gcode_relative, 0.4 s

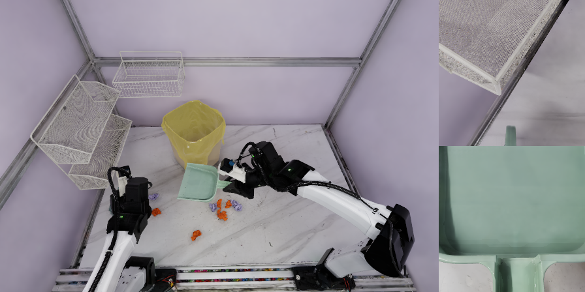R 243 27 227, 14 75 -65, 99 -17 1, 24. L 248 405 182, 60 65 -46, 51 -76 -40, 8. Camera -128 71 893, 63 -2 -77, -2 -100 1

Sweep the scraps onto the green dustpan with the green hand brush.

T1 G91 G1 X17.5 Y8.2 Z-47.0 A-5.1 B-0.5 C1.3 S0.0
T2 G91 G1 X0.0 Y0.0 Z0.0 A0.0 B0.0 C0.0 S0.0
